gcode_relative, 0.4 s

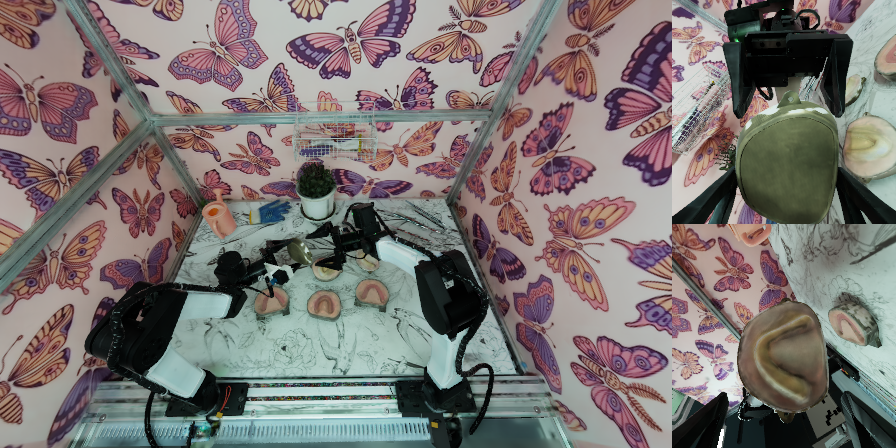R 355 20 182, -10 97 -23, -47 -25 -85, 95. L 358 88 163, 54 -84 -4, -46 -25 -85, 83. Camera -49 -48 798, 64 0 -77, -1 -100 -1

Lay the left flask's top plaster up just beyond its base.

T1 G91 G1 X-1.5 Y16.0 Z-2.3 A0.4 B-0.5 C-0.3 S95.4
T2 G91 G1 X0.0 Y0.0 Z0.0 A0.0 B0.0 C0.0 S59.6
